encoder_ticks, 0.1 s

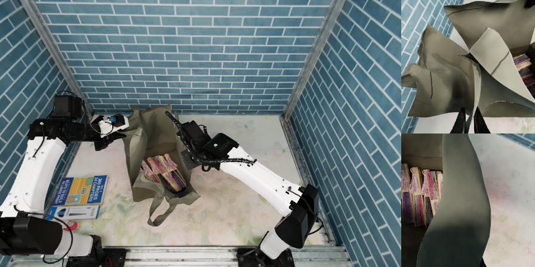R joints 48 91 92 -59 15 16, 294 -41 243, 53 22 -82, 44 -89 5, 11. L joints 2 83 92 -63 38 70, 339 209 310, 47 -61 -64, -88 -29 -38, 11. Camera -132 -58 880, 64 -1 -77, -1 -100 1
2597,3084,3096,1379,2220,2233,11,2072,2989,3095,1327,2483,2845,11

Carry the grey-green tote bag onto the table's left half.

2652,3113,3154,1398,2340,2308,7,2135,3054,3146,1174,2561,3041,6
